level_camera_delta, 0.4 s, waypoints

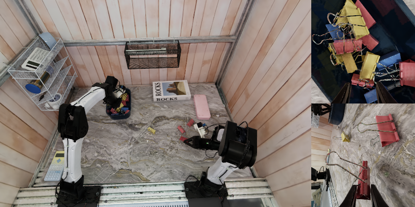R 165 819 385, -82 47 31, 55 81 22, 21. L -278 783 641, 0 94 35, 84 19 -51, 37. Camera 857, -1 77 64, 100 2 0

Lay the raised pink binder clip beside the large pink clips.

R502504503502500499484 L498522499496500501499
